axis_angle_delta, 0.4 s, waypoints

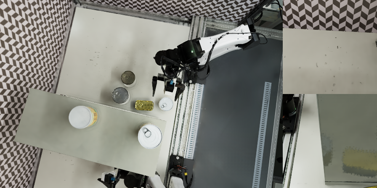R 149 -84 231, 4 90 -42, 100 -4 1, 95. L 379 316 120, 98 9 -16, 9 -100 0, 95. Camera 232 4 1038, 3 -9 -100, -98 -18 -1

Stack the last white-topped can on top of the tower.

right position: -1.7 -2.9 -11.6; rotation: -0.08 0.10 0.99 16.2; gripper: 9.5
left position: 0.0 0.0 0.0; rotation: 0.37 -0.80 0.47 0.1
